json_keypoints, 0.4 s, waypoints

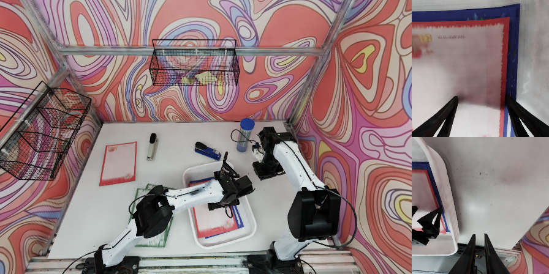R 293 -287 139, -1 -1 -100, 25 -97 0, 17. L 239 -118 26, 26 2 -97, 18 -98 3, 81. Camera -99 -41 883, 64 -1 -77, -1 -100 0
{"right": {"points": [294.0, -286.5, 259.2, 288.5, -269.6, 139.1, 297.8, -305.0, 139.3]}, "left": {"points": [208.9, -120.2, 142.5, 248.5, -167.7, 27.9, 230.4, -68.3, 25.0]}}

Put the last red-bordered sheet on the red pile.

{"right": {"points": [294.1, -286.6, 259.2, 288.6, -269.9, 139.2, 297.6, -304.8, 139.3]}, "left": {"points": [205.9, -103.1, 140.2, 246.3, -156.7, 30.5, 229.2, -66.6, 19.1]}}
